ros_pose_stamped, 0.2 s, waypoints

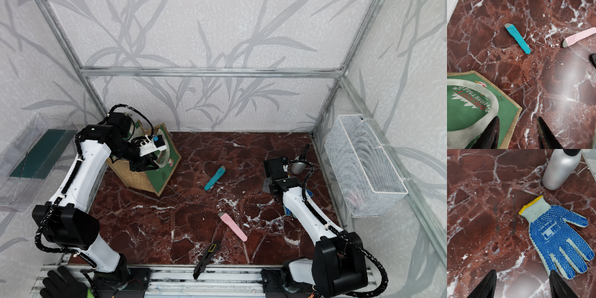R 325 -282 141, 52 -22 -82, -32 -95 5, 58. L 343 198 266, 21 -50 -84, -94 -33 -3, 39. Camera -120 -62 929, 63 0 -78, 1 -100 0
right_pose: {position: {x: 0.3253, y: -0.2815, z: 0.1405}, orientation: {x: 0.943, y: -0.146, z: 0.289, w: 0.073}}
right_gripper: {position: 0.0577}
left_pose: {position: {x: 0.3433, y: 0.1978, z: 0.2658}, orientation: {x: 0.782, y: -0.558, z: 0.237, w: 0.148}}
left_gripper: {position: 0.0394}

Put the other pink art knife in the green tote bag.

right_pose: {position: {x: 0.3144, y: -0.3354, z: 0.1629}, orientation: {x: 0.940, y: -0.068, z: 0.334, w: 0.025}}
left_pose: {position: {x: 0.3067, y: 0.1581, z: 0.2326}, orientation: {x: 0.684, y: -0.660, z: 0.277, w: 0.140}}
left_gripper: {position: 0.0461}
